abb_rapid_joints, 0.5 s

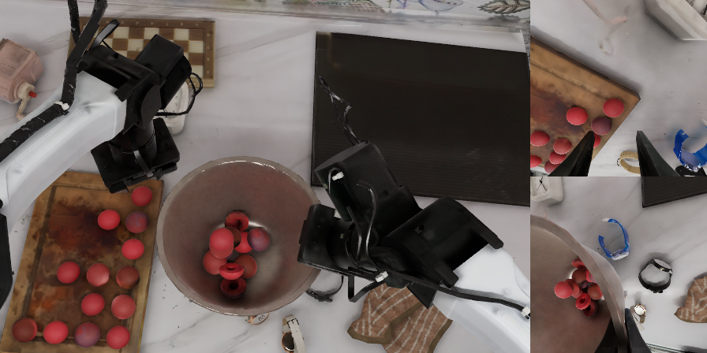R joints 33 72 59 -54 -3 47, 232 -138 160, 30 26 -92, -18 -93 -32, 8. L joints -31 123 103 -70 0 -55, 358 93 83, 0 2 -100, 41 -91 -1, 46. Camera -4 -7 863, 42 -9 -90, -4 -100 8
T_ROB_R: MoveAbsJ [33.0,71.6,58.7,-53.7,-2.8,47.2], vmax, fine, tool0;
T_ROB_R: g_MoveTo 8.0;
T_ROB_L: MoveAbsJ [-30.8,122.9,103.4,-70.4,-0.1,-55.0], vmax, fine, tool0;
T_ROB_L: g_MoveTo 46.2;

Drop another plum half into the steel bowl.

T_ROB_R: g_MoveTo 0.0;
T_ROB_L: MoveAbsJ [-30.1,123.2,100.8,-68.2,1.0,-55.3], vmax, fine, tool0;
T_ROB_L: g_MoveTo 47.5;
